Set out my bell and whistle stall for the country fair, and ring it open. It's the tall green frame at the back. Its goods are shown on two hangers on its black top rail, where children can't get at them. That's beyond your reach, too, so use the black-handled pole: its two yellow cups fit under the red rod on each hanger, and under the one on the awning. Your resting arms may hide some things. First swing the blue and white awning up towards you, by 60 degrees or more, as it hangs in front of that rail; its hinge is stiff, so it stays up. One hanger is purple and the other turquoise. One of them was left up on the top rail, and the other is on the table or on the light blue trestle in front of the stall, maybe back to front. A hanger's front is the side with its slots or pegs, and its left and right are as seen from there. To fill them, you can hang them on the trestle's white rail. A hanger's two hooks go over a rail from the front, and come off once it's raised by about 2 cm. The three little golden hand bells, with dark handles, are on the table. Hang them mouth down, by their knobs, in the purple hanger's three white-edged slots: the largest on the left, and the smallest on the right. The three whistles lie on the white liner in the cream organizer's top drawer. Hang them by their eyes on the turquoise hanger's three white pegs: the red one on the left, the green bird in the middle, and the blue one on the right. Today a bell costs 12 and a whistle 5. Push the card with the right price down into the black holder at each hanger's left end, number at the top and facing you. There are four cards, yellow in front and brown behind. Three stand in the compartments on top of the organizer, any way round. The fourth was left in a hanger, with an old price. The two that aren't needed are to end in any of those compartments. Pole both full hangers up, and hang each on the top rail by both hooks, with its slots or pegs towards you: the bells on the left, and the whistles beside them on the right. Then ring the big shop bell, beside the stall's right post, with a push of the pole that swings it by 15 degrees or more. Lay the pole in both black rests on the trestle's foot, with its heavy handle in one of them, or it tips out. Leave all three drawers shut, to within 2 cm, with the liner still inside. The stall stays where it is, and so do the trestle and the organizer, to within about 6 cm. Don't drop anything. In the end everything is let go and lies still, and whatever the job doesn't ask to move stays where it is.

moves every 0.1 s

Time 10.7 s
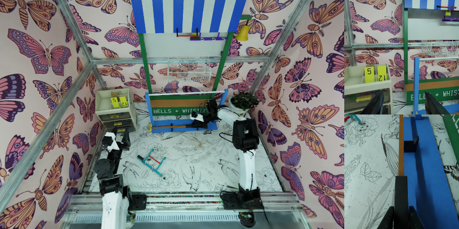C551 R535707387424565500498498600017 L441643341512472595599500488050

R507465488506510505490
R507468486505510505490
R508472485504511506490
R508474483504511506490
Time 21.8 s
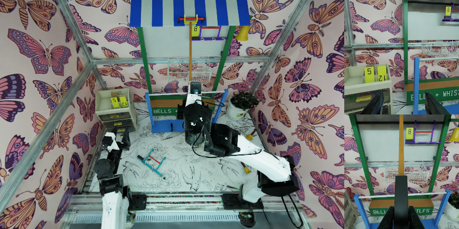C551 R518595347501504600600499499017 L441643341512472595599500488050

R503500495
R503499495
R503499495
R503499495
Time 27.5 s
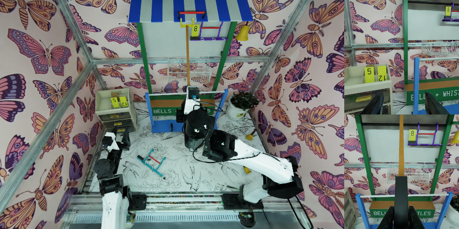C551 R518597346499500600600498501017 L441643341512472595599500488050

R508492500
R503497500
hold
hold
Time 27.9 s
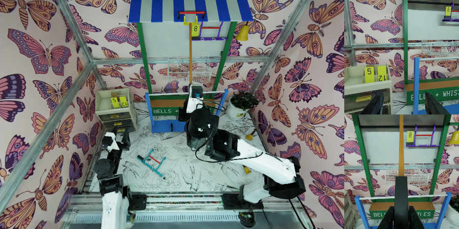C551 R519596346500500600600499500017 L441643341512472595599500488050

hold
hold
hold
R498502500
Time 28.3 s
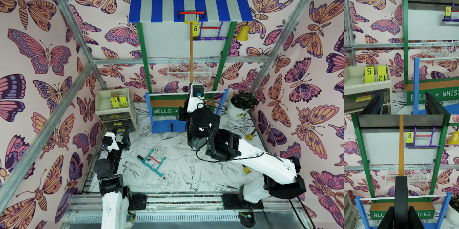C551 R519595346500500600600500500017 L441643341512472595599500488050

R498502500
R498501500
R498501500
R498501500
R498501500
R498501501
R498501501
R498502501
R498502500
R498502500
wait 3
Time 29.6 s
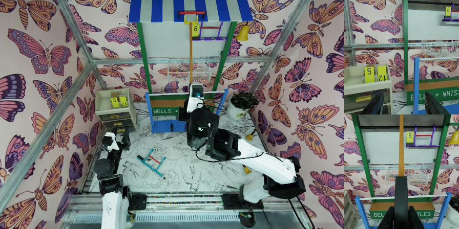C551 R519595346500500600600500500017 L441643341512472595599500488050

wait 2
R500503498501500501490
R500505496
R500508495
R504507494502501501490
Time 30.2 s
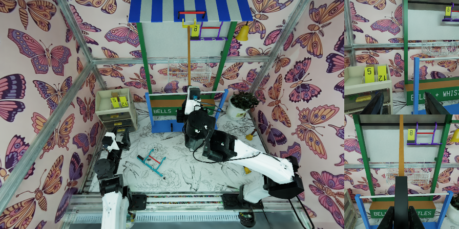C551 R517599346500500600600499500017 L441643341512472595599500488050

R507505489502501503490
R510505486503501504490
R509509481502500505490
R508515478501499504490
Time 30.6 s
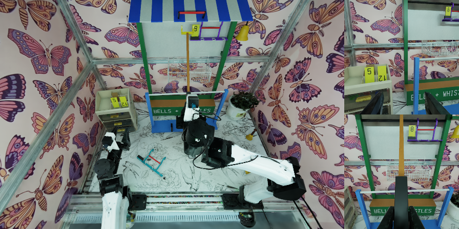C551 R517604344499499600600499501017 L441643341512472595599500488050

R508519486501498503490
R509522496500497502490
R519521515
R526518527500499503490
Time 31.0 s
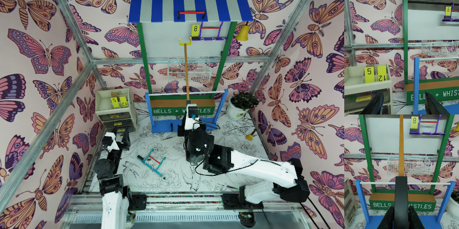C551 R518613341497500600600496503017 L441643341512472595599500488050

R533513538500501504490
R533509539500500505490
R530505538501498504490
R529505538501497504490
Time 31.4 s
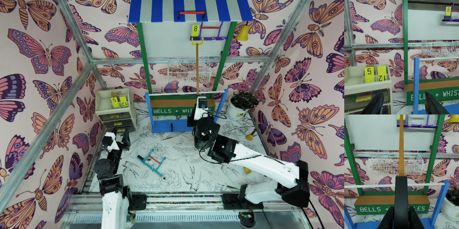C551 R531619357503502600600496497017 L441643341512472595599500488050

R530504537502498503490
R530503537502498504490
R525502532502498503490
R520500528502498503490
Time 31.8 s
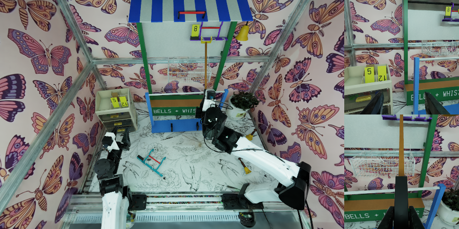C551 R541623369506503600600496494017 L441643341512472595599500488050

R509498524502497503490
R501499525502497503490
R497499524502498502490
R498493522503499503490
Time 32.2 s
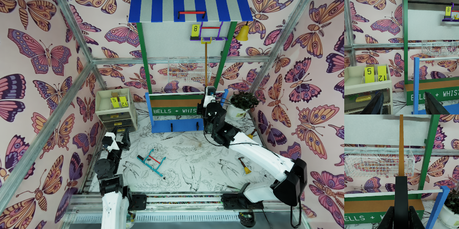C551 R543627379506506600600495494017 L441643341512472595599500488050

R500486513504499504490
R501481506505499505490
R501482501505499505490
R502484500505500504490
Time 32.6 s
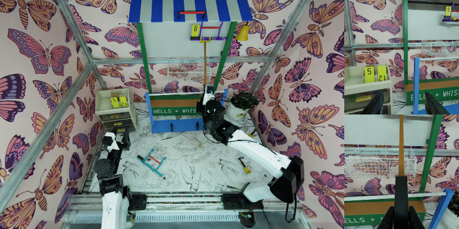C551 R543626381505505600600495495017 L441643341512472595599500488050

R502486500504500504490
R502486500504500504490
R502487500504500503490
R502490500503500503490
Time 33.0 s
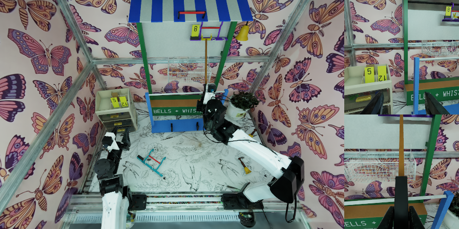C551 R543624381505503600600498495017 L441643341512472595599500488050

R502494500
R501497499
hold
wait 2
R501499503500498500490
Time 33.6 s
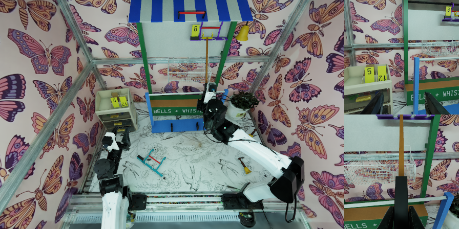C551 R543623381505502600600499495017 L441643341512472595599500488050

R502499506500495500490
R505499509500494500490
R506500510500494500490
R505500509500494500490
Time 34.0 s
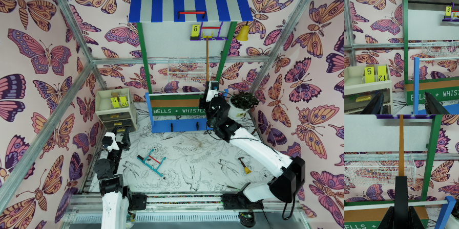C551 R546623384502502600600499498017 L441643341512472595599500488050

R504500508500494500490
R504500507500494500490
R504500507500494500490
R503500505500495500490
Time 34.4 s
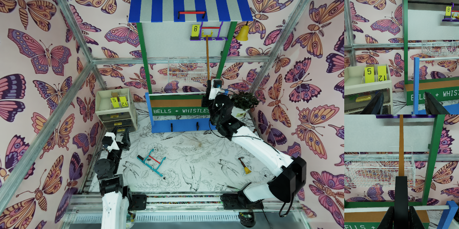C551 R548623387497502600600500503017 L441643341512472595599500488050

R503500504500496500490
R503500503
R504500503
R504500502
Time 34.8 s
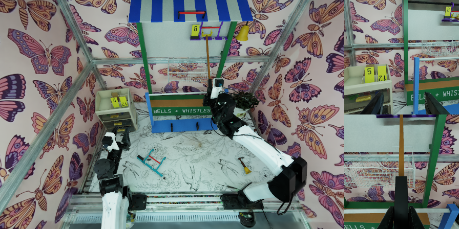C551 R550623389495502600600500505017 L441643341512472595599500488050

R503500501
hold
hold
hold
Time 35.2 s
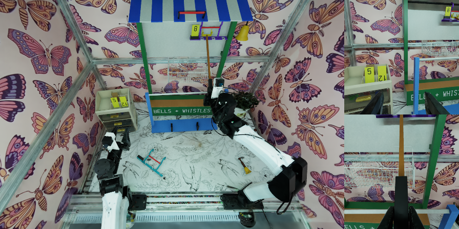C551 R550623390494502600600500506017 L441643341512472595599500488050

hold
R498498499500502499490
R495496499500504498490
R492493499499504498490
R490492500499504498490
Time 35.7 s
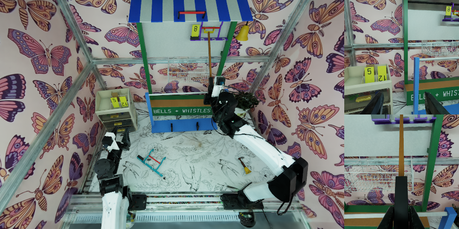C551 R550619389496500600600501504017 L441643341512472595599500488050

R489496500497503497490
R491499500496501496490
R496498500497500496490
R500495499498500497490
